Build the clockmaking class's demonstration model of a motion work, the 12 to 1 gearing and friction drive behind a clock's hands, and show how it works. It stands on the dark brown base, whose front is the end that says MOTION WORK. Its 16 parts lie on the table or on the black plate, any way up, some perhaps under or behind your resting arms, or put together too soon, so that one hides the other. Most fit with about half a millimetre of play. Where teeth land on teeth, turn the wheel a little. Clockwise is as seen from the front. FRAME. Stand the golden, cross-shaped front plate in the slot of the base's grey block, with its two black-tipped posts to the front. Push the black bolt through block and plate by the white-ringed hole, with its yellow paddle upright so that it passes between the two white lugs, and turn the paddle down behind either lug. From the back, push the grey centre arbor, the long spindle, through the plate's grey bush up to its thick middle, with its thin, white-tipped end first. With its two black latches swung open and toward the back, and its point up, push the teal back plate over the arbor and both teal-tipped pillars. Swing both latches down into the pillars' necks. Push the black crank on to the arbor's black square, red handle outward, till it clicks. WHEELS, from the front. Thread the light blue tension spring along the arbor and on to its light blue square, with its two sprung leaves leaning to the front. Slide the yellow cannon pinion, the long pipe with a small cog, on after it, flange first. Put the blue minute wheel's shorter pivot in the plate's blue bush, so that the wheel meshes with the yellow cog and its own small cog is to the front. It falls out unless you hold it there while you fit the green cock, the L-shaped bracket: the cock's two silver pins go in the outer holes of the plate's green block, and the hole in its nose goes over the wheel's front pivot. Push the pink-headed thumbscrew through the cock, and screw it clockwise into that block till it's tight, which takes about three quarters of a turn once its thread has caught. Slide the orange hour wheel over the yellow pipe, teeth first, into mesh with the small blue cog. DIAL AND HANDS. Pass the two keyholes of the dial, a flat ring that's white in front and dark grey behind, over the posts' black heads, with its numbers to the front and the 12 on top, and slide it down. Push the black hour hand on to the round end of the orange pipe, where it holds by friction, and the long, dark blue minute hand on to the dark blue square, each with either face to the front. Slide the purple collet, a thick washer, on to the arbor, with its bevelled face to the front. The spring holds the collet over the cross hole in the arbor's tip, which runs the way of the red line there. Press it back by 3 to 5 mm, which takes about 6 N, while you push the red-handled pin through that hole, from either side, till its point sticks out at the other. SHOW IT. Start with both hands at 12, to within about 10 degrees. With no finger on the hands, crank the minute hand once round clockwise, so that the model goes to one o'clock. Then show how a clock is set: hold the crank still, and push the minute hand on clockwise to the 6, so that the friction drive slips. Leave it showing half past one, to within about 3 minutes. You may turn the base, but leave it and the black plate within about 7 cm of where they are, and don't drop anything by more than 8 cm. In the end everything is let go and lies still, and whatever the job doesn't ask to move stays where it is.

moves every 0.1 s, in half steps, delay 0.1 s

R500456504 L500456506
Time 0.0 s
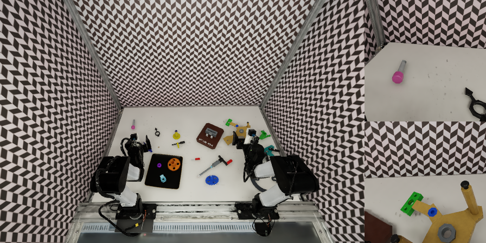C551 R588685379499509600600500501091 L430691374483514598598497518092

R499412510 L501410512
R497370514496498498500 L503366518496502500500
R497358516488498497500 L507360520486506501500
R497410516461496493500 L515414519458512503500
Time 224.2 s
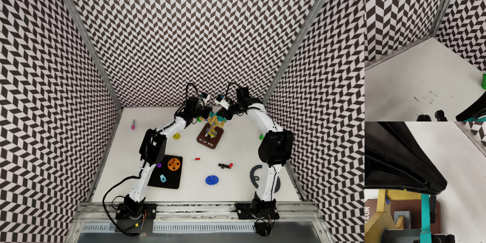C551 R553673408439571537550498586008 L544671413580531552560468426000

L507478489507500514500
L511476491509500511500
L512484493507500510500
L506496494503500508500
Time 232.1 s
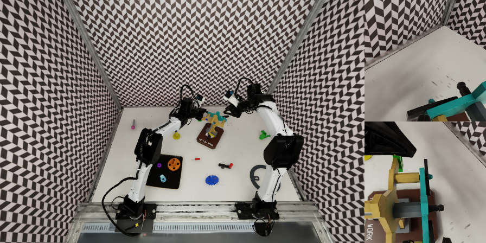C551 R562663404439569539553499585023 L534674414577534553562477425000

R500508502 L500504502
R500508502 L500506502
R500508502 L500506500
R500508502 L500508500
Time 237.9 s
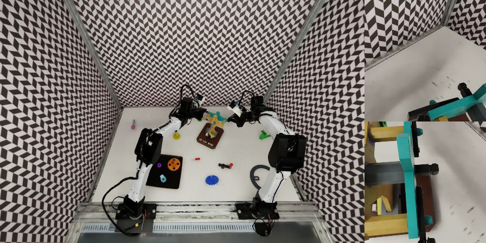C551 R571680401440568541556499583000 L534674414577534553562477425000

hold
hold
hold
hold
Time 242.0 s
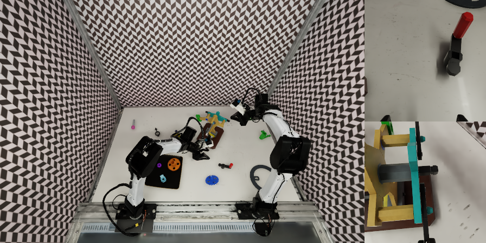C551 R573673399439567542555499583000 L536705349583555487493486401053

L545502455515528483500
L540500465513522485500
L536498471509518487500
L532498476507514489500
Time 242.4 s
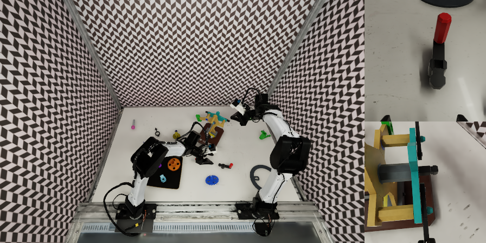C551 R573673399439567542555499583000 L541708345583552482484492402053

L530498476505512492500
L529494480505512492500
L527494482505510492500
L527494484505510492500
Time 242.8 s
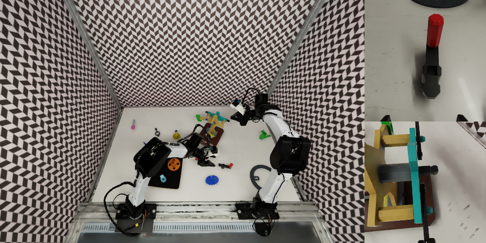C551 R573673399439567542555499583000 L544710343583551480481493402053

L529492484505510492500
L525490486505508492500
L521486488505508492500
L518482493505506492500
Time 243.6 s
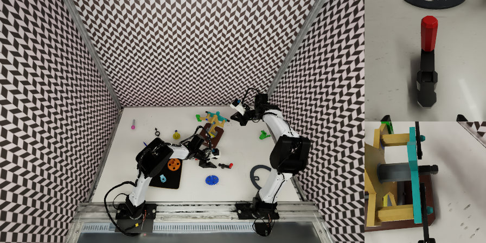C551 R573674399439567541555499583000 L546711341584550479479495402053

L512486495502504496500
L506490498
L502496498
hold
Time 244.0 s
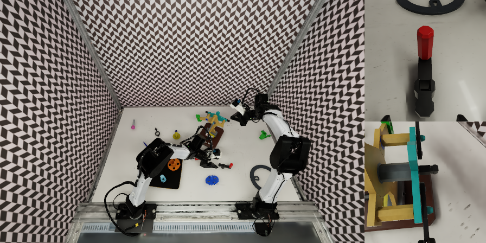C551 R573674399439567541555499583000 L548710341584549478477496403053

hold
hold
L514504501
L530510498500498496500
L526510498
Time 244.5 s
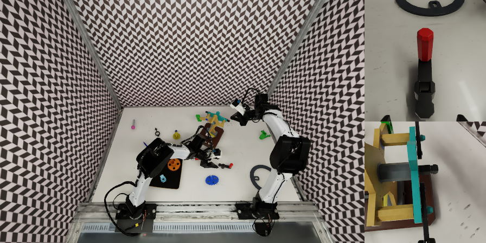C551 R573674399439568541555499583000 L550709341585548478476497403053

L526516496
L524514500
L526514502
L518512503
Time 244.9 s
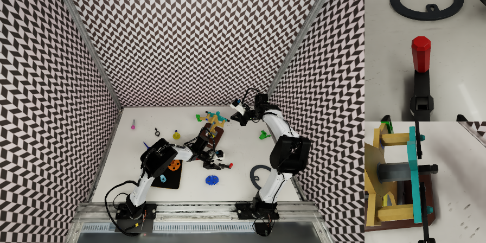C551 R573674399439568541555499583000 L553711339585547476475497403053

L514512505
L513512507500494502500
L515514507
L516516505
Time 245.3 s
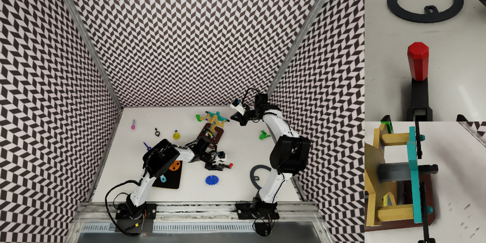C551 R573674399439568541555499583000 L556713338585547475474497404053

L514516503
L512514505
L507510508500494502500
L505508510500494502500
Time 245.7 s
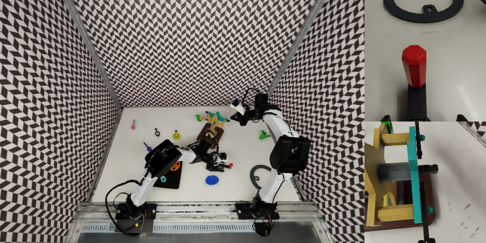C551 R573674399439568541555499583000 L558714337585547475473496404053

L503506512500494502500
L501506510500494502500
L501506510500494502500
L499508508500494502500
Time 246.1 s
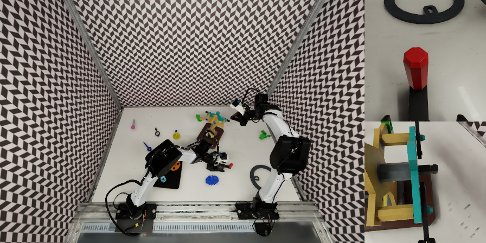C551 R573674399439568541555499583000 L558714337585547475474497404053

L499508508500494502500
L498506506
L498506504
L498504502
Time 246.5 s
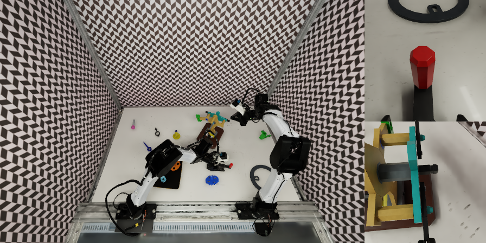C551 R573674399439568541555499583000 L558714338585547477476497403053

L496504500
L498504498
L498502496
L498502496
L496502498
L496502498
L498502496
L498502496
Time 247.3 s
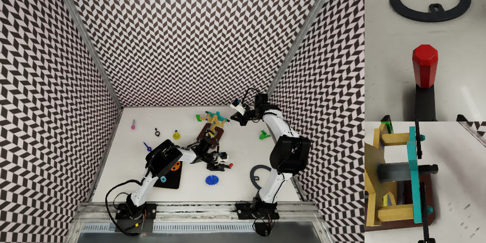C551 R573674399439568541555499583000 L558715338585547477476497403053

hold
hold
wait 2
L500498500500500500460
L500498500500500500460
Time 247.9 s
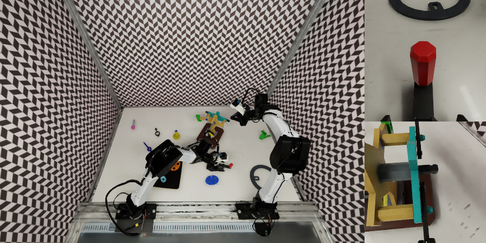C551 R573674399439568541555499583000 L558715338585547477476496403044

L500498500500500500465
L500498500500500500479
L500498500500500500479
L500498500500500500479
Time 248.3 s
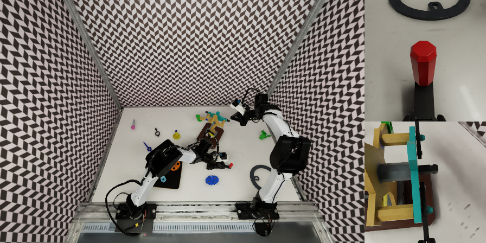C551 R573674399439568541555499583000 L558715338585547477476496403021

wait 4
R502500500500500500533 L500474500
R500500500500500500533 L500450500
R482490499507502508522 L491424509
R464480499515502517500 L481400521504498500490
R454472495522502523500 L480390529508500497490
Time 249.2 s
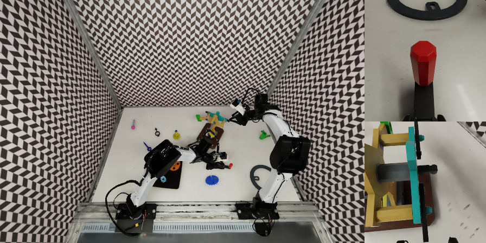C551 R573676399439567542557500582033 L556711337584549476476493403022

R443450490528498528500 L469390538512498497490
R435426489534496532500 L457398541512500499490
R435418487536494534500 L448406536510500501490
R447428490530494528500 L462422525508502499490
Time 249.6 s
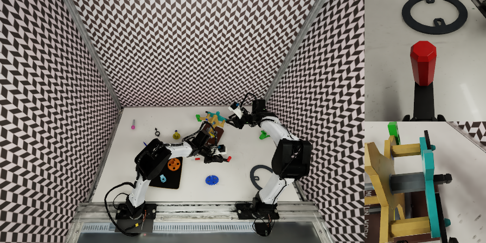C551 R566674396433556548558499582033 L550698343584551481479498402022

R447432482530492530500 L459420517508504499490
R446436472528490530500 L453418511508504499490
R441436456528486532500 L445406514508504499490
R449434465528486526500 L455412513510504497490
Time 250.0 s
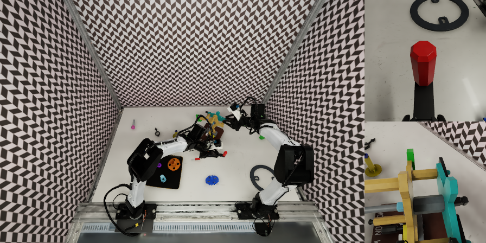C551 R559671393426544551556500583033 L543690347583554483481499402022

R451430459530486528500 L453410509510504495490
R452434449528484528500 L448414500508506497490
R447438434528480530500 L438412496506506500490
R456438445526482524500 L450418498506506498490
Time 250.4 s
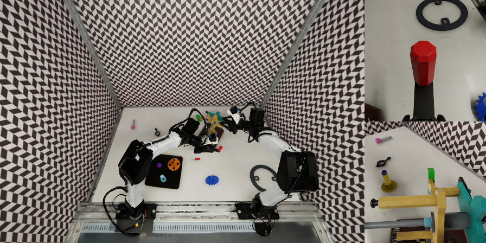C551 R553667386419530550552499585033 L535681349582555486482502402022

R458438439526480524500 L449414492508506495490
R461440429526480524500 L445418484506506498490
R456446411526476526500 L434412481506504498490
R463450424524478522500 L447420484506504496490
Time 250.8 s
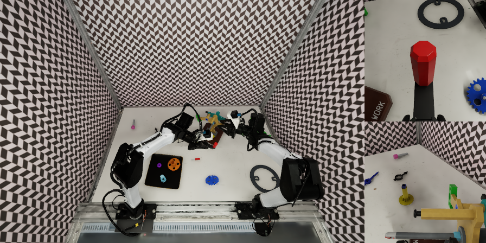C551 R548664377413518545546498589033 L527672349581557488482504402022

R467448424525478520500 L446418478506506496490
R472452418523478518500 L444422472506506496490
R471458400523476518500 L434418469506504498490
R474460418521478517500 L446426470506504496490
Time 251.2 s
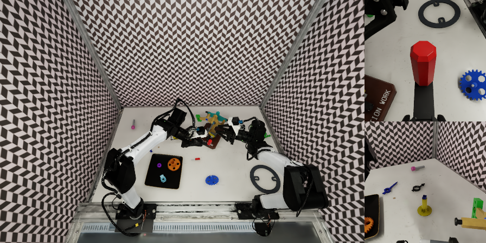C551 R544661368408509539539496592033 L519665348581557489483506402022

R478466415521478515500 L468440474504506496490
R482472417519478515500 L486462479502508496490
R482476413517478513500 L493476484500506496490
R484474421517480511500 L495478488500506496490
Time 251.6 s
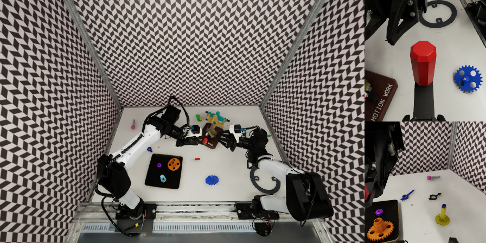C551 R541659355404500529529494595033 L514659346581558490482508402022

R488474437517484509500 L497476492500504494490
R482478449515488507500 L497476492500504494490
R479482459510490505500 L500478496502504494490
R478486466508492505500 L500484496
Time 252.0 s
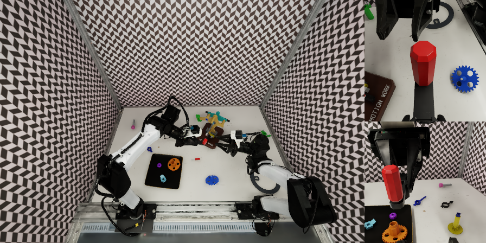C551 R539658349403496523523490597033 L514658345581557489481508402022

R482488471508496505500 L500490496
R484490475506496506500 L500494498
R484490477506498504500 L498496500
R487490481506500504500 L498496500
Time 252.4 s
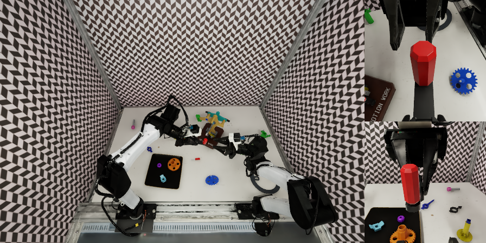C551 R536657346402495518518488598033 L514657345582556488480508402022

R487490483506502504500
R493494488504502504500
R497494492504504504500
R500494494504504504500
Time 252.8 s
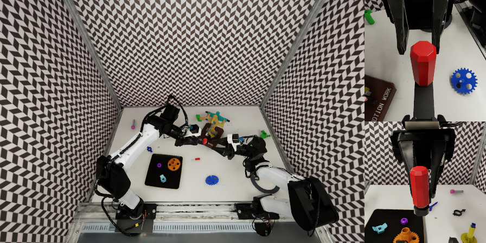C551 R534657344401494516517488598033 L514656345582556488480509402022

R500494494504504504500
R500494494
R500494494
R500494494
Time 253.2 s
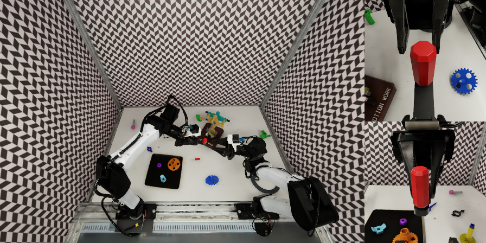C551 R534657344402493517518487598033 L514656345582556488480509402022

R500492496
R500494498
hold
hold
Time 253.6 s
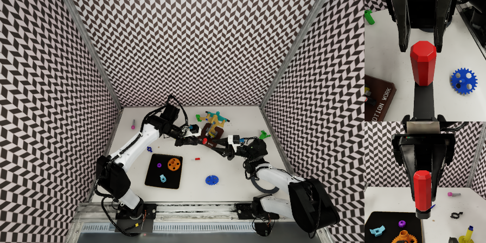C551 R534656343402492518519486597033 L514656345582556488480509402022

hold
hold
R492500503
R482500507500504500500
R476498508
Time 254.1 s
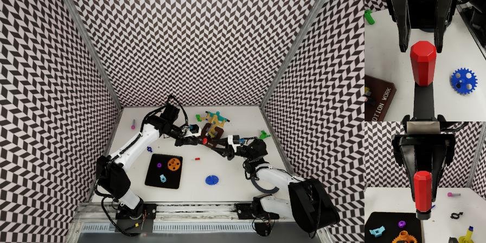C551 R533656343402492518519486597033 L514656345582556488480509402022

R475498512
R475498516500506500500
R473496518
R473494520
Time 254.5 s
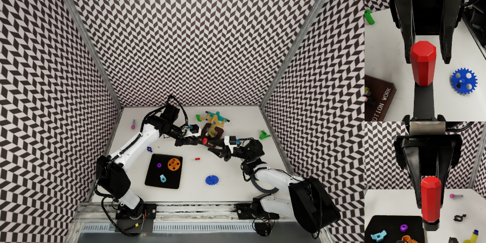C551 R529656342402491518519487597033 L514656345582556488480509402022

R477492522
R481490519502504502500
R481492517
R481492513
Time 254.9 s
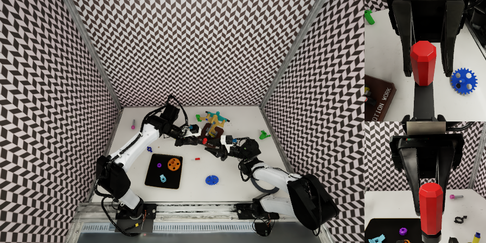C551 R525657343402492519520489597033 L514656345582556488480509402022

R479486512
R485484511506500502500
R491486513506500500500
R495490514506502500500
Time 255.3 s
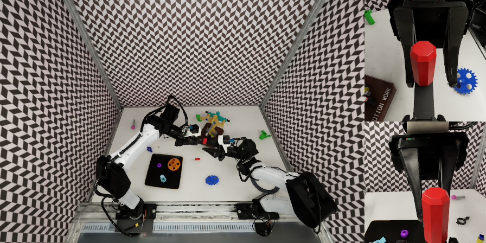C551 R523656343402491519520489597033 L514656345582556488480509402022

R497490512
R497492512
R497492510
R497494508
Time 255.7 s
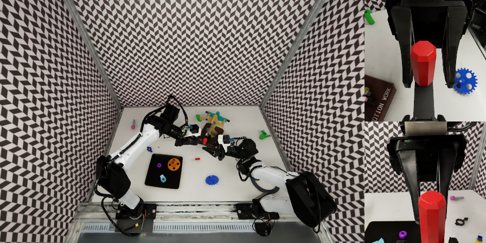C551 R523655344402491519520488597033 L514656345582556488480509402022

R498498506
hold
hold
hold
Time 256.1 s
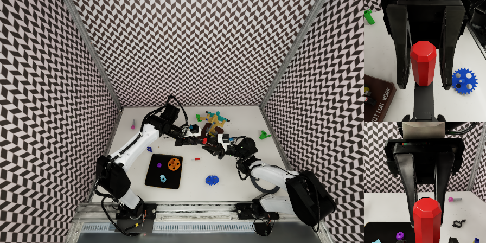C551 R523655344402491520521487597033 L514656345582556488480509402022

hold
hold
hold
R500500500500500500467
R500500500500500500467
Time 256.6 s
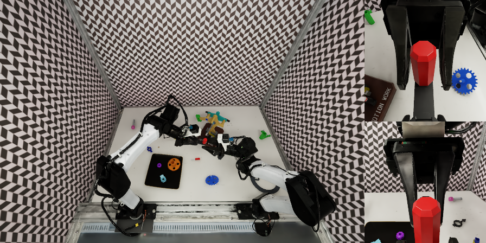C551 R523655345402491520521487597015 L514656345582556488480509402022

R500500500500498500486
R500500498500498500486
R500500498500498500486
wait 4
L502500500500500500517
L502500500500500500517
L502500500500500500515
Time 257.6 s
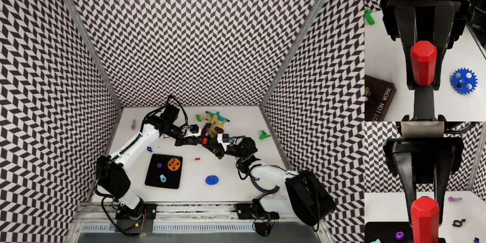C551 R522655345402491519521487597015 L514656345582556489480510403037

hold
hold
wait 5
L485488491494500502500
L473474484490504505500
